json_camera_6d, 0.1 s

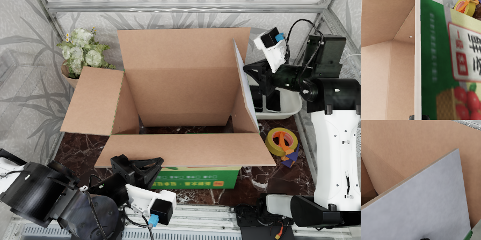R 186 -141 600, -65 -34 69, 70 -63 35, 0. L -49 95 472, 70 -36 62, 2 87 49, 5. Camera 878, -3 -56 -83
{"right": {"position": [0.186, -0.141, 0.600], "rotation": [-0.312, -0.704, -0.638, 0.697, -0.626, 0.349], "gripper": 0.000}, "left": {"position": [-0.049, 0.095, 0.472], "rotation": [0.714, 0.328, -0.618, 0.018, 0.874, 0.485], "gripper": 0.005}}

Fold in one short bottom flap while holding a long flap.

{"right": {"position": [0.161, -0.117, 0.633], "rotation": [-0.413, -0.790, -0.452, 0.725, -0.586, 0.362], "gripper": 0.000}, "left": {"position": [-0.049, 0.095, 0.472], "rotation": [0.714, 0.328, -0.619, 0.018, 0.875, 0.484], "gripper": 0.000}}
